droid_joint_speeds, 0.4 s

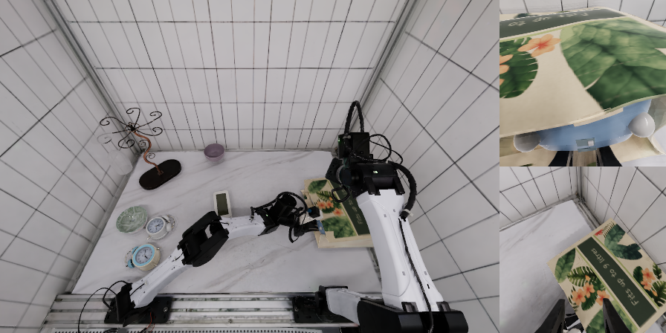R joints 1 76 90 -64 21 23, 329 -363 315, 60 -35 -72, -50 -86 0, 36. L joints -60 153 115 16 35 14, 264 -330 57, -11 -95 -30, -99 12 -1, 18. Camera -54 -59 800, 65 0 -76, 0 -100 0

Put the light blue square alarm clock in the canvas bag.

[0.00, 0.00, 0.00, 0.00, 0.00, 0.00, 0.62, 0.00, 0.00, 0.00, 0.00, 0.00, 0.00, 0.81]
